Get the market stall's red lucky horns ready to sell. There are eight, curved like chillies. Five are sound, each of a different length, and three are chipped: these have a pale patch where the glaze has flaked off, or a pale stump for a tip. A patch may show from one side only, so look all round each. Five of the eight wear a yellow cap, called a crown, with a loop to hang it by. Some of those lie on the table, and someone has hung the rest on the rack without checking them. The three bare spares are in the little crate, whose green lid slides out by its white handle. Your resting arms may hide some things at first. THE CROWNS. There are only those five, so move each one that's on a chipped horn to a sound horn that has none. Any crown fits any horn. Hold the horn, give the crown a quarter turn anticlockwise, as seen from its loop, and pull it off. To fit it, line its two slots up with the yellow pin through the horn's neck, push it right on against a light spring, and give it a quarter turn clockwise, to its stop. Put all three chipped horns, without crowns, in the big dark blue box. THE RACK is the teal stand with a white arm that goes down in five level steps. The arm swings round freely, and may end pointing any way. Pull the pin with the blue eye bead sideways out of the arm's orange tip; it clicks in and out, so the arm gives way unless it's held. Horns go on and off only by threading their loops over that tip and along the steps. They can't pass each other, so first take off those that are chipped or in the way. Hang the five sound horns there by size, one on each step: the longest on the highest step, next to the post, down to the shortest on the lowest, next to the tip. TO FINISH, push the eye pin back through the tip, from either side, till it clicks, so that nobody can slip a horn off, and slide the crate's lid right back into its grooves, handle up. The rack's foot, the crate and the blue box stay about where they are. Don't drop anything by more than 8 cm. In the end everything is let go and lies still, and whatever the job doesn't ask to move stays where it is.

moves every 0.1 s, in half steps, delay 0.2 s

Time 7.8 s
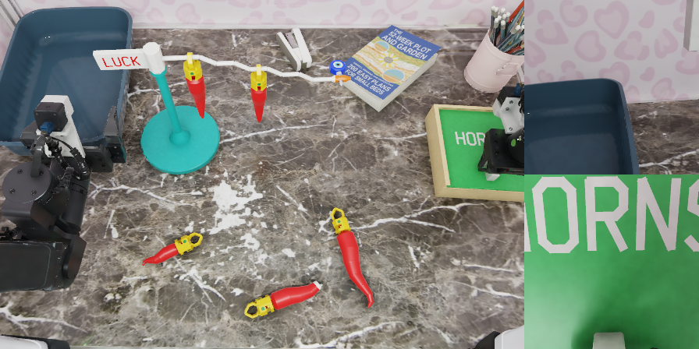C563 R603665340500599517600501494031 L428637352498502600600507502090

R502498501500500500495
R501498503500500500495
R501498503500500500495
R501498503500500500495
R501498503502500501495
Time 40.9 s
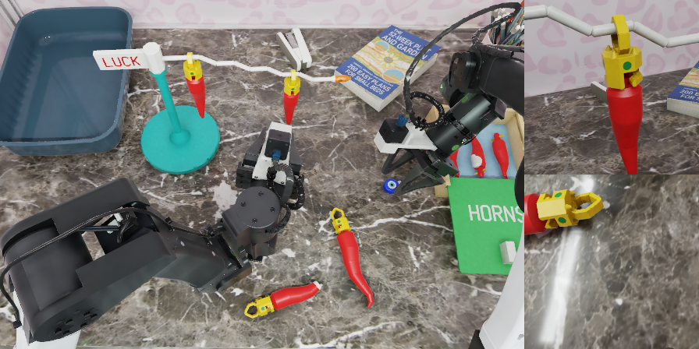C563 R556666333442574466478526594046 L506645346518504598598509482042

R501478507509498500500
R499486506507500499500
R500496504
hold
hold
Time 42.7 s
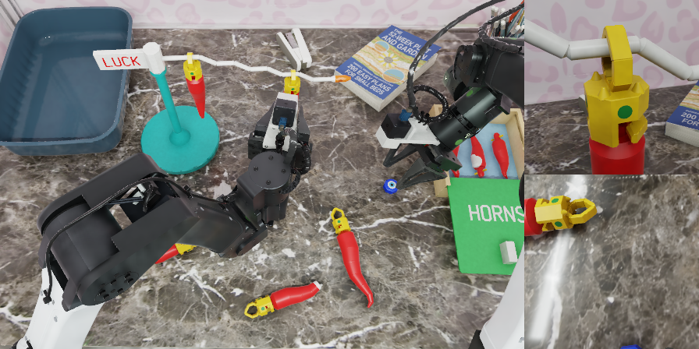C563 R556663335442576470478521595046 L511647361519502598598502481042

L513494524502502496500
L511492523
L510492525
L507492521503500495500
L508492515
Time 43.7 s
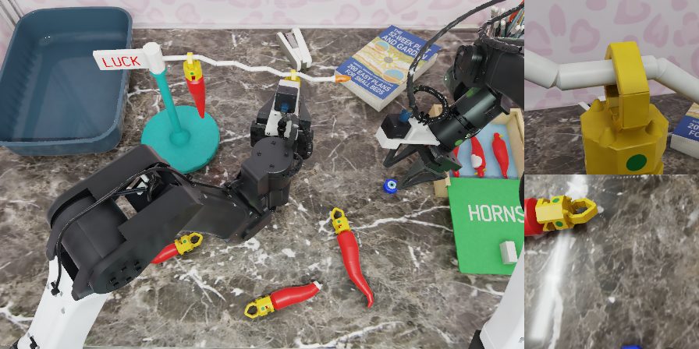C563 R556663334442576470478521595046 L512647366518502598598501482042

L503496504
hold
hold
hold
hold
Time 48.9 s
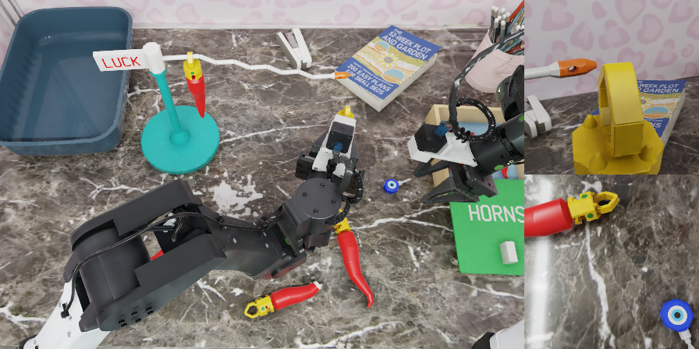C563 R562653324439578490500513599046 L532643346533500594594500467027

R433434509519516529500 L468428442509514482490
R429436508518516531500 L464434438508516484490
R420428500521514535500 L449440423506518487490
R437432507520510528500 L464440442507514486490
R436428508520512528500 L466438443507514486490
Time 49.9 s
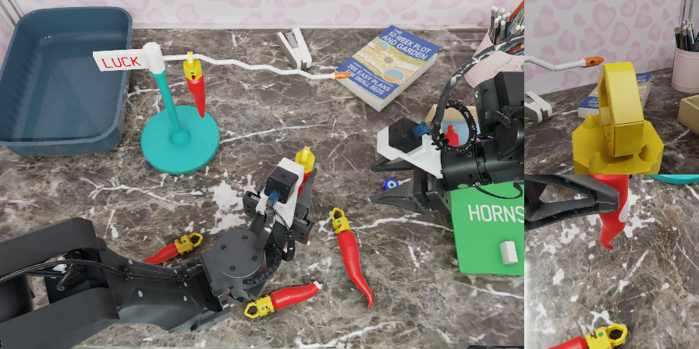C563 R538637319421560511515502599046 L515635323549499587587498451027

R427410513523520536500 L483470476504506491490
R437412520521518535500 L488470483504504493490
R446418520521518530500 L493472488504504493490
R455426518521516526500 L493472488504504493490
R463432517521514521500 L493478488504504493490
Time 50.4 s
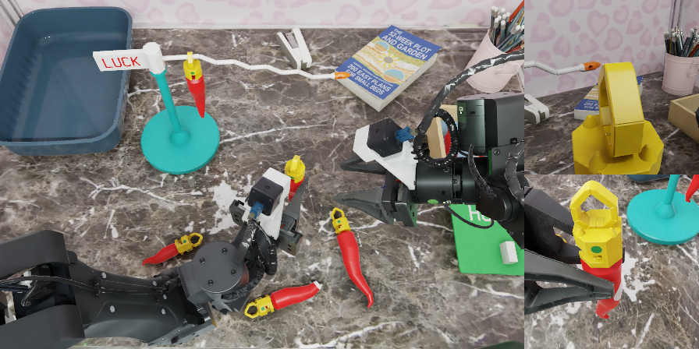C563 R524628315414546522525500597046 L512633319551497586586497449027

R473438518520512519500 L493480488503502495490
R479446512520508514500 L494480490503502495490
R482452505519504512500 L496482494503502495490
R480454499520500510500 L496492498
R481456497520498510500
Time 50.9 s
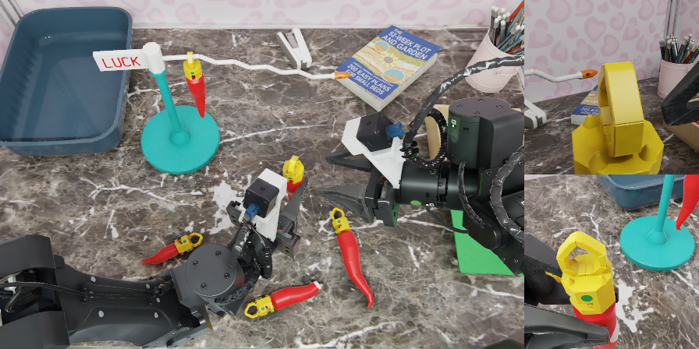C563 R519624316412539528531501595046 L512630318552495585585495447027

R480458495520498510500
R481458493520498510500
R486458497520500510500
R490456502520500510500
R493458505518500509500
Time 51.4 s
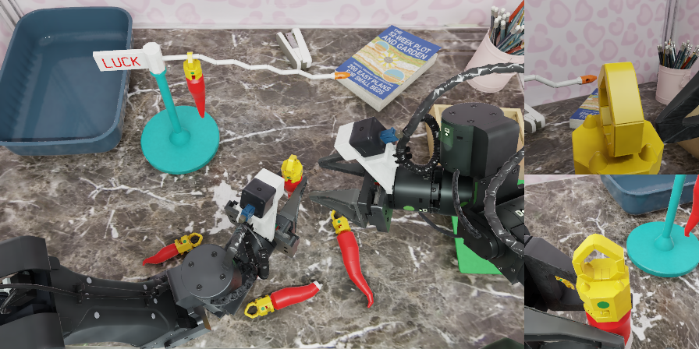C563 R516624314411538527530501595046 L511629317553494585585494447027

R493458505518500509500 L499504502
R493460505519500507500 L501504503
R493460505519500507500
R494464504517500506500
R496472504513500506500
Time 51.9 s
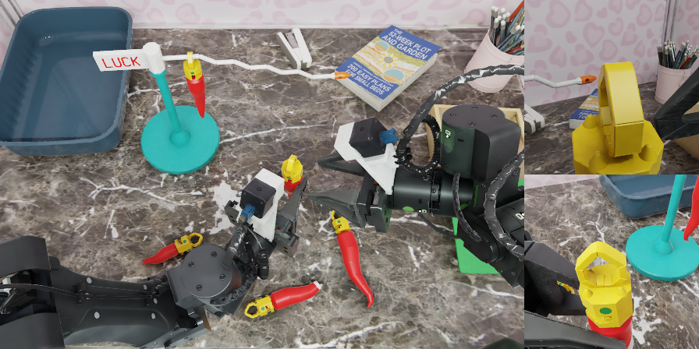C563 R516622314411536528530500595046 L511629317553494585584494447027

R496482503507500504500
R498492504
hold
hold
hold
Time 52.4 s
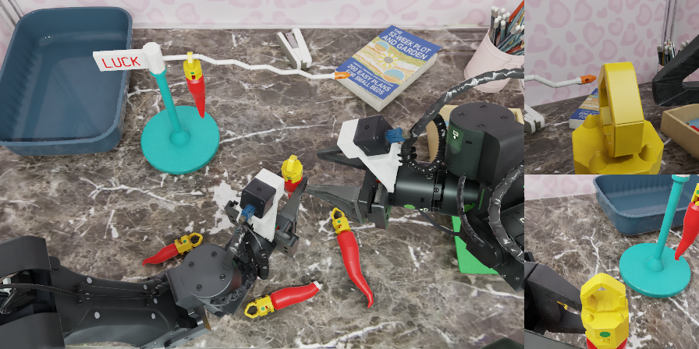C563 R515619314410532530530494595046 L511629317553494585584494447027

hold
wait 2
R488498507505504498500
R476496517510508498500
R466498519510508498500
R470500521507508499500
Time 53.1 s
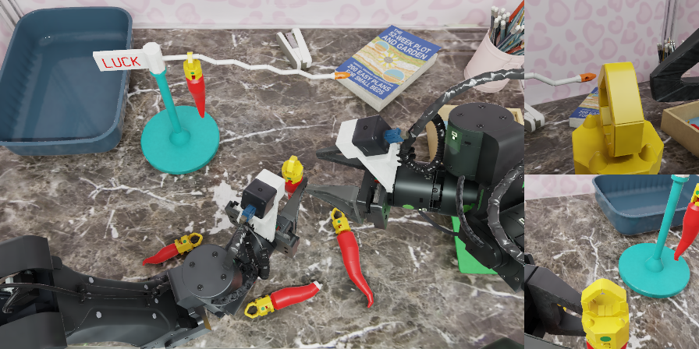C563 R514618314410532531530493595046 L511630317553494585584495447027

R475500519505508498500
R480498517504506500500
R482498514
R483498512502502501500
R482500509
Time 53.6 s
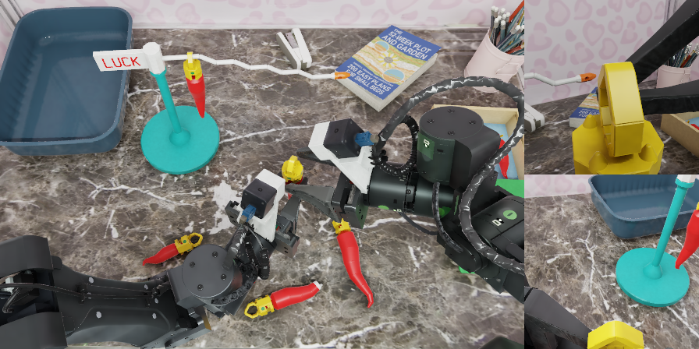C563 R508620316412533533532490594046 L511630317553494585584495447027

R483502507502498501500
R486500506
R492496507
R496496504
R496496504
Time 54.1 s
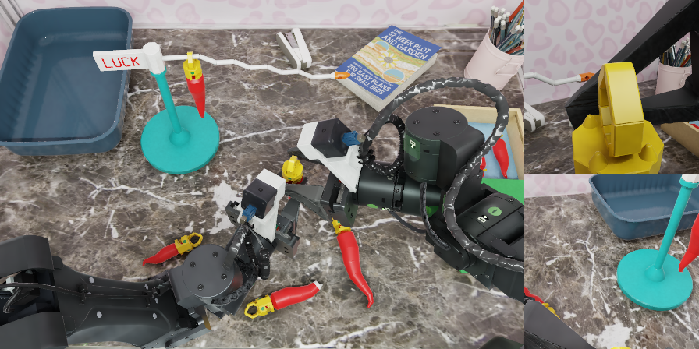C563 R506621316411533533531490594046 L512630317553494585584495447027

R496496503
R496496503
R498498504
hold
hold
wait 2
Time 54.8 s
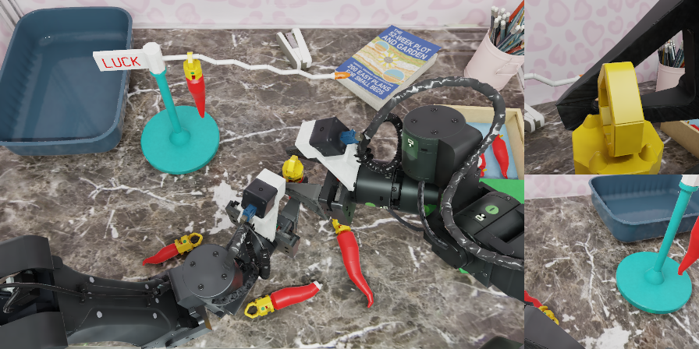C563 R505621317411533533531490594046 L512629317553494585584495447027

R500500500500500500460
R500498500500500500460
R500500500500500500475
R499500497498498499475
R499500497498498499475
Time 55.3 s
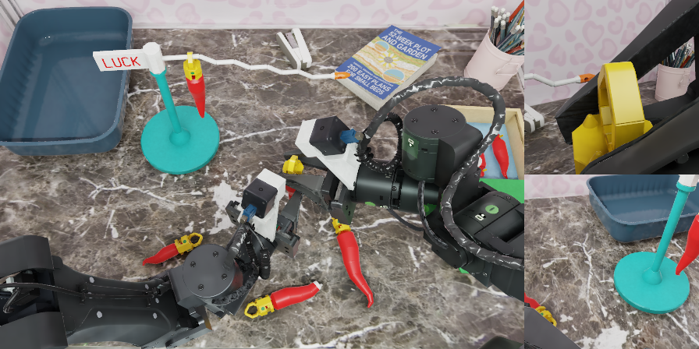C563 R505621317412533533532490594025 L512629317553494585584495447027

hold
hold
R502508492496498498490 L504492497502502496490
R502516487495496497490 L507482495504506493490
R501516485495488497490 L511482492505516494490
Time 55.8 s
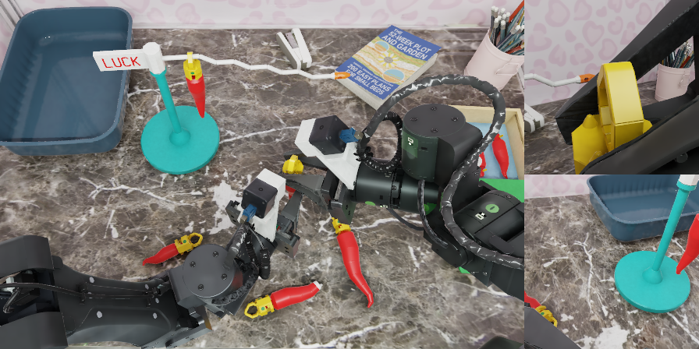C563 R505621317412533533532490594025 L512629317553494585584495447027

R500516482494480495490 L514482489507528495490
R500516482494476495490 L516482486509536495490
R498518477491472496490 L513484482508540497490
R498518472491470496490 L512484475508544497490
R498516472493468496490 L513482473508546497490
R498516472493468496490 L511484472510546498490
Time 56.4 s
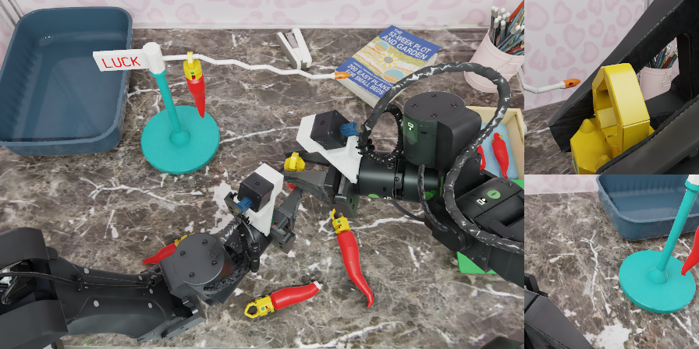C563 R506620318410535527525490596025 L512629318563492578578496437027

R501518471490466497490 L512486470510546498490
R501518471490466497490 L511486468510548498490
R502516470490466497490 L511484468510548498490
R502514470490466497490 L510486467509548500490
R502512470490466497490 L509488464509548500490
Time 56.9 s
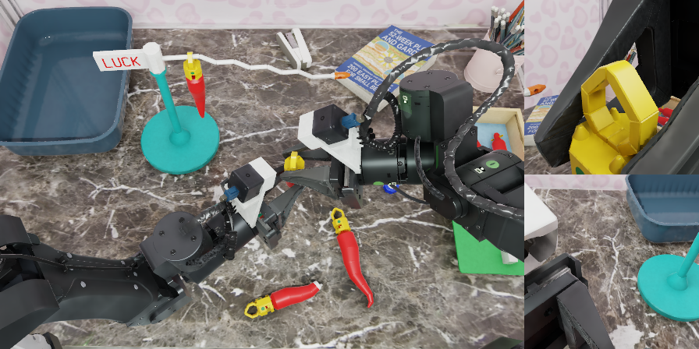C563 R506621318408536513510491599025 L512629318578492562562499422027

R502512470490468497490 L508490466507548499490
R503510470490468497490 L508492466507548499490
R507510472492470498490 L509492469506546501490
R508510475491472500490 L511494472506544501490
R511510474491474500490 L512498475506542501490
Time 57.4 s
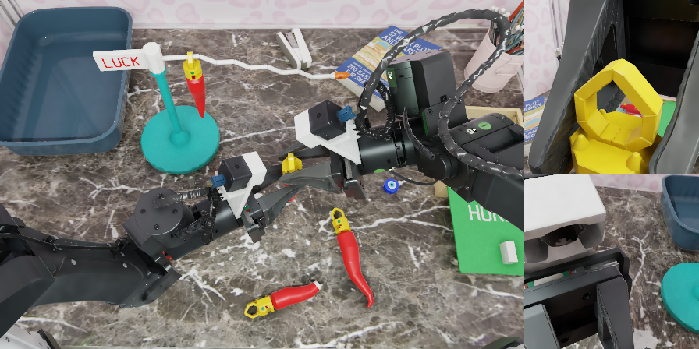C563 R505620316408538496492492599025 L511629317590491543543501410027

R511512474490476497490 L512504477505540503490
R509510478490476497490 L508504479504538502490
R507504481491476500490 L506504483504536502490
R503498484492482503490 L505510485500528504490
R502494483493486505490 L506516487497520505490
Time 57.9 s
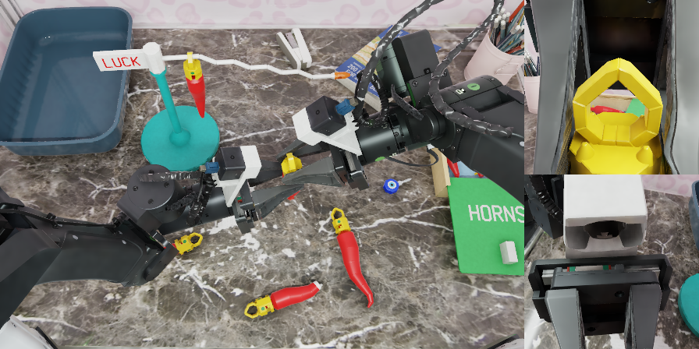C563 R505620316410540483478492597025 L511629317597491524524504403027

R504494482492490507490 L506518483496516504490
R504494487491490505490 L506520487495516506490
R504496488491492505490 L505520489495514506490
R502494487491492505490 L504518491496514504490
R504496487492492507490 L506518487496514504490
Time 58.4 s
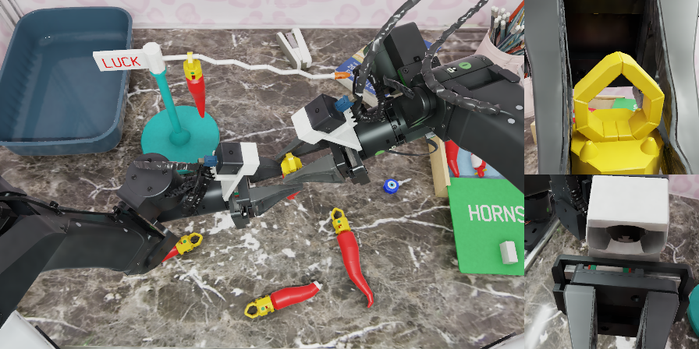C563 R505620315411540477472493596025 L511629316599492515515506401027

R504496488490492506490 L506518487496514504490
R503496490491492505490 L504516491496512504490
R500494491490494502490 L503512495496512504490
R501488494494496499490 L503512495496510503490
R500486496 L504514497496506504490
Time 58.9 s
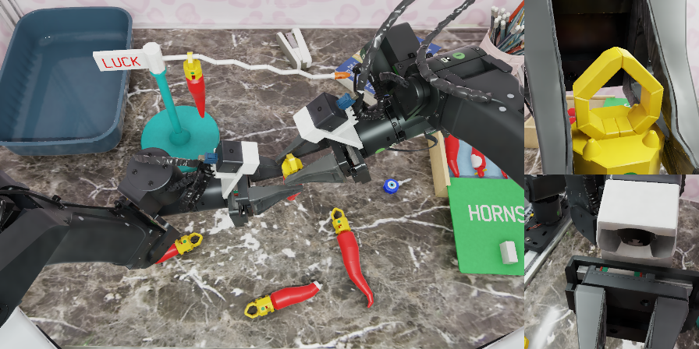C563 R505620315412538472468495595025 L512629316599492509510506401027

R499484497 L504516497494504504490
R498486499497500496490 L504512497495502502490
R498488499 L503512499
R499492497496502494490 L502510501
R500500496495502493490 L502508501
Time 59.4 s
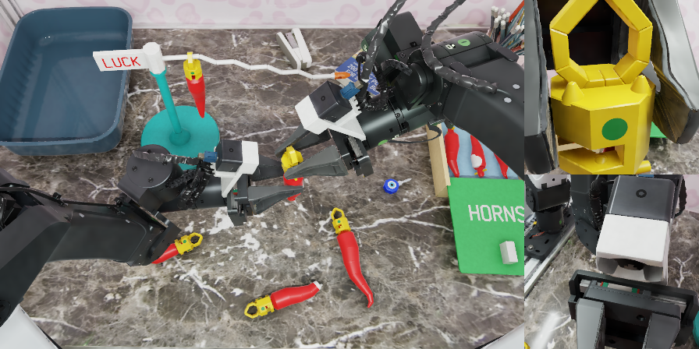C563 R505615315411537471467493594025 L512629315599492506507507400027

R501504494493502492490 L502508501
R501506494495502493490 L502506501
R501506494495500493490 L502504501
R501506494495500493490
R501506494495500493490
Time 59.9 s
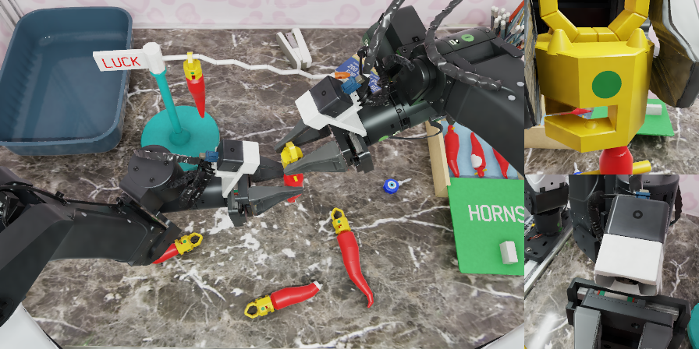C563 R505614315411536472467492594025 L512630315600493506506505400027

R501508494495500493490
R502510496496502494490
R503510499498502495490
R502508501
R502508501
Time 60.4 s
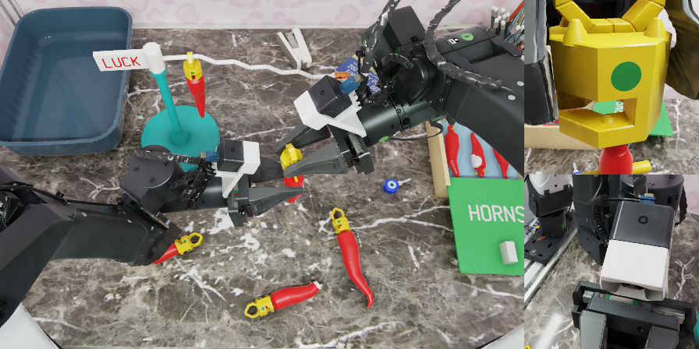C563 R505613314412537471467495594025 L512630315600493506506505400027

R500506500
R500504500
hold
hold
hold
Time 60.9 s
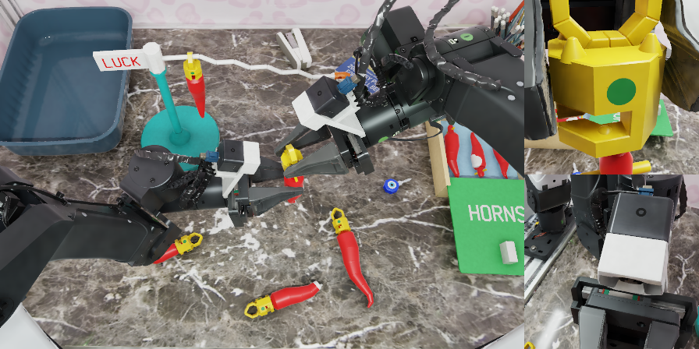C563 R505614315412538471467496594025 L512630315600493506506505400027

hold
hold
hold
hold
R499490497
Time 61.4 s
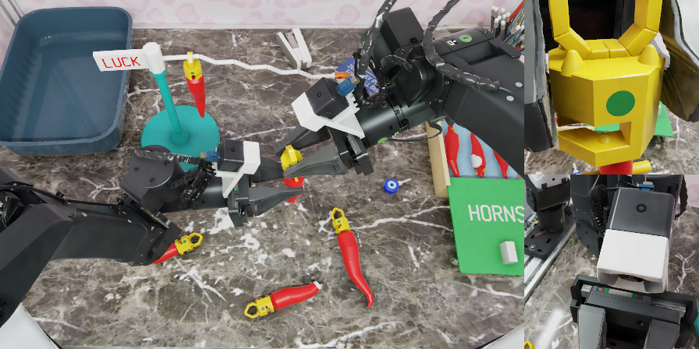C563 R505615315412538471467496594026 L512630315600493506506505400027

R499480497
R499480497 L479508501495498511490
R499480497 L459516502488494521490
R502494501504500493490 L431504504486490524490
R503508504506502483490 L411494503488486525490
R504516504509502478490 L406496500487486527490
R504528506511502472490 L408508497483486530490
R505534507512504466490 L407518494478488531490
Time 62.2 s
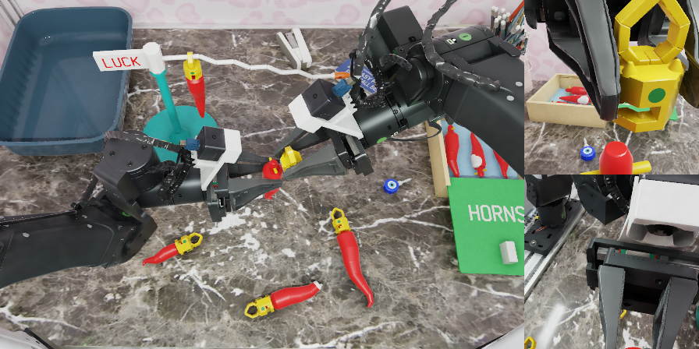C563 R505615314413541471467496594026 L504628317599501511511500401027

R506538510513504464490 L407522494475488532490
R506538510514504462490 L409516495473488531490
R507538512516504463490 L411506494477488529490
R507538512516504463490 L411502491477488529490
R506540514516504463490 L410504487475490528490
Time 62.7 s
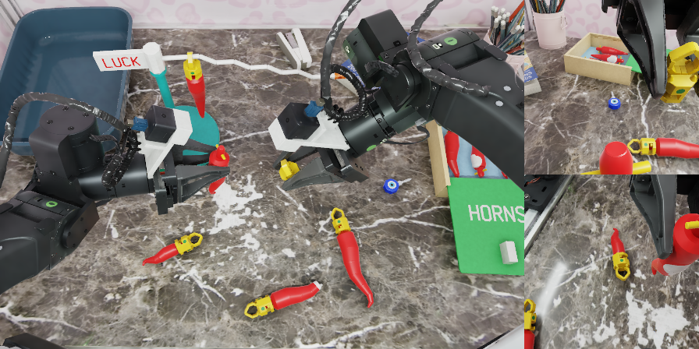C563 R505623314424560475467497594026 L484624320595520525526495404027

R505540516515504465490 L410502484473490527490
R505540516515504465490 L411502481474490525490
R505542518515504465490 L414500475474490525490
R504544520516504463490 L415500474474490525490
R503546521515506465490 L413504477473490527490
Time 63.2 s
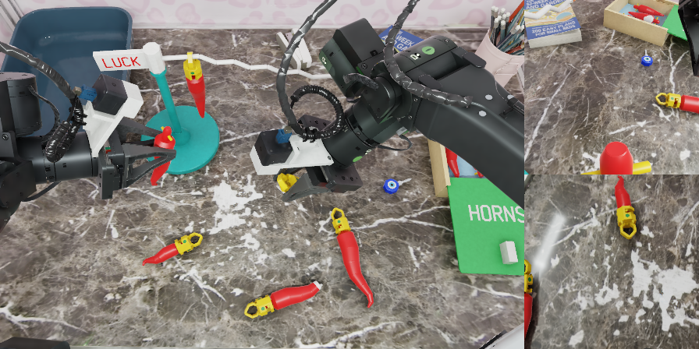C563 R505631313439577480466497594026 L466621324586539534541490409027

R503544521515506465490 L412506479473490527490
R505544522515506465490 L411506476471488528490
R505544522516506463490 L415504474472488526490
R503544521516504463490 L417502479472486526490
R503544521516504463490 L417504488472486524490
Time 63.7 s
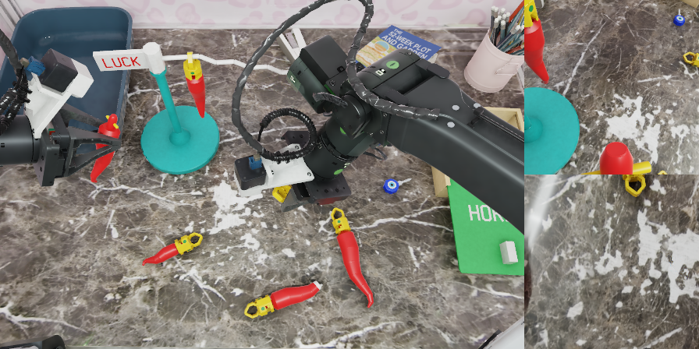C563 R505640313457589486466498594026 L447617326573557538553487416027

R503540521517504466490 L420506494473484522490
R505540521517506466490 L423514507477482524490
R505538521517506466490 L428518516479482525490
R503540521515504465490 L427520526482480527490
R503540521516504463490 L430528537482478527490
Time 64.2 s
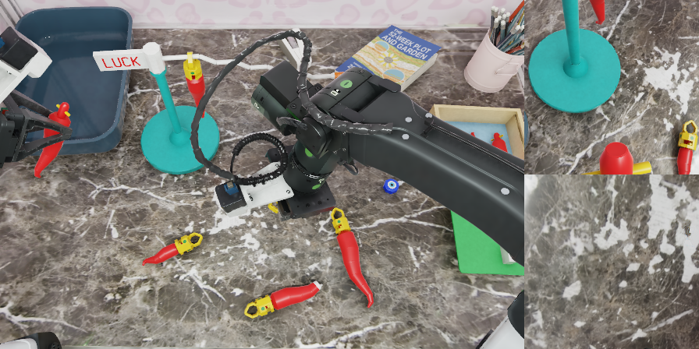C563 R506648312478597493465499594026 L431617330558572538565487425027

R505540518516504463490 L434536543484478528490
R509538513514504462490 L437540551484476528490
R511526514511504472490 L453528537490482520490
R508526515511504472490 L457530541492482521490
R508528515512504470490 L462534546492484521490
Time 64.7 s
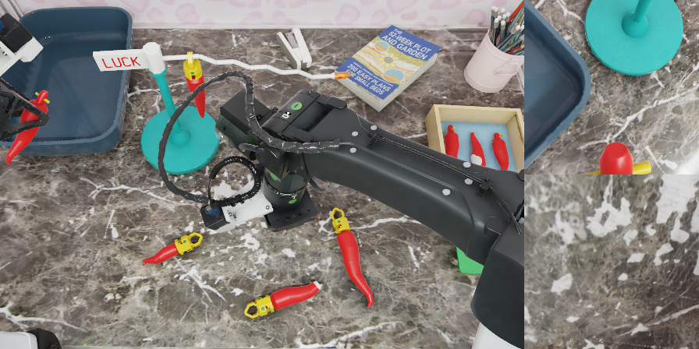C563 R505656313498600501465499594026 L419623339540584536575493435027

R504536511514502467490 L458540557490482524490
R500548509511502468490 L455548565488480525490
R500552509511502470490 L451552563487480527490
R498552513511502474490 L450546560489480528490
R499546511508500484490 L449548557489480528490
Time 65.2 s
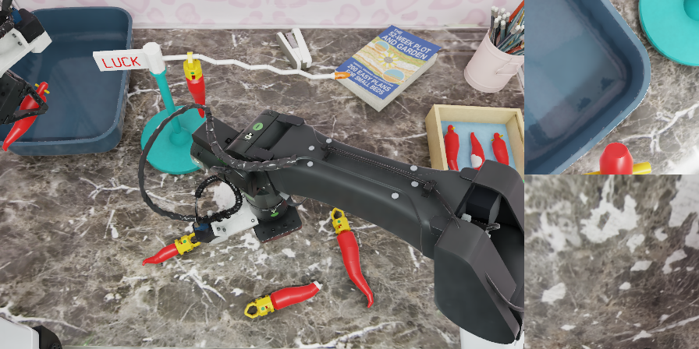C563 R504664313513599506465499594026 L412631350524591533581499442027

R498542513506500492490 L449546557488478530490
R496538512 L453546555487480527490
R505540507501500494490 L452546557487480527490
R510542503497498492490 L452548557487480527490
R513538500498498490490 L454546553487480527490
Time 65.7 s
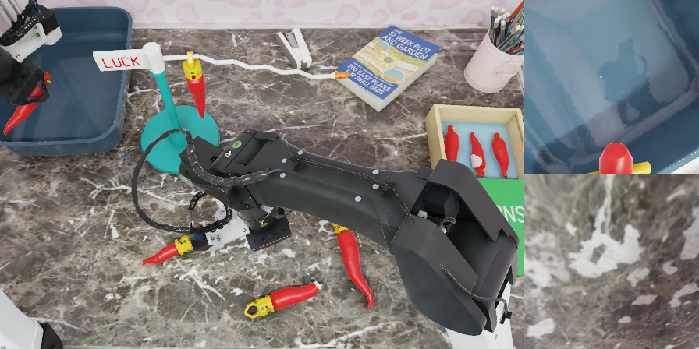C563 R502671313518598509465498594026 L404641363506596527586509450027

R513530502498498490490 L460552549488482523490
R510522503499498493490 L464556545490486520490
R509518504499498493490 L470554539494488517490
R510516503499498493490 L477566529496492512490
R512514504499498493490 L486576520498494508490
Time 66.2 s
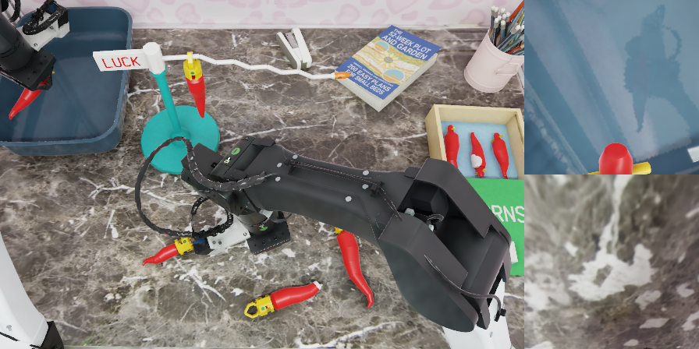C563 R503674313520598508465499594026 L398651377490597523588519457027

R512514504499498493490 L491568513
R510512503499500493490 L496572500
R510508503 L497572492496498500490
R508504502500500496521 L498564486494498499490
R504498502501500498521 L498554486492498498490
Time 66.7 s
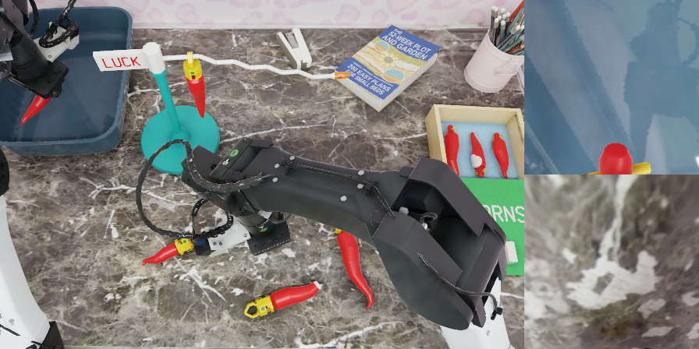C563 R503676313521597508465500594026 L397663380487597522588522458027

R503498499500500500518 L496538489494498499490
L496530489494498499490
R505476494496498498500 L496524485493498501521
R509452491495498497500 L496522485493498501521
R515426492495496506500 L496522485493498501519
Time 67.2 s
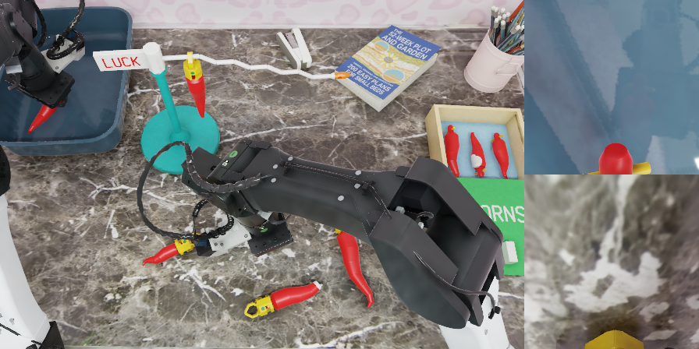C563 R504677313523597508465500594045 L397668380487597521588521458027

R519402498498496517500 L499522484494498499500
R518402500500496522500 L499520484494498499500
R529418496502500523500 L500494478489498499500
R534446490499500520500 L500468473487498498500
R524474487497500514500 L502436483492498498500
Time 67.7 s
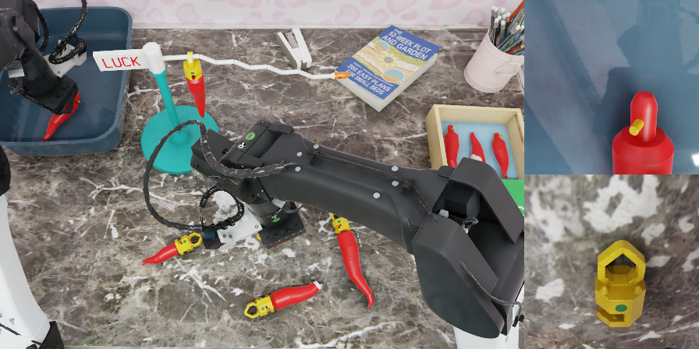C563 R508665314519598508463499593045 L397671378487597519588520458047

R504482496498500513500 L500412496498498499500
R487484500500500513500 L502412501503498499500
R484484501501500512500 L510412494512498495500
R485484499503500513500 L520416483520498492500
R484484501503500513500 L526408479527500491500
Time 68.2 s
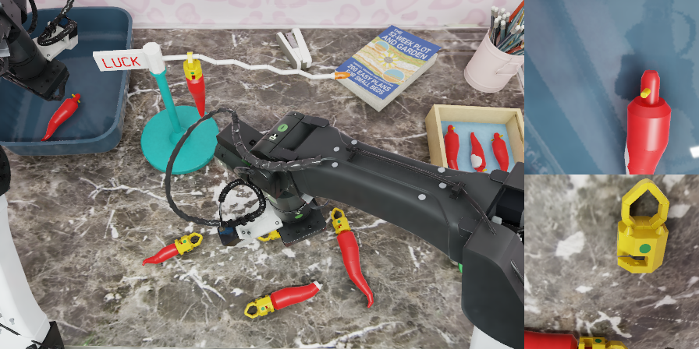C563 R514662312517598506464500593045 L397659379487597520589521459047

R488484501502500510500 L535400470538500487500
R491486500501500507500 L544402466546498485500
R496494500 L548418457546498483500
R497496501 L551426460547498481500
R497498501 L551428465549500482500
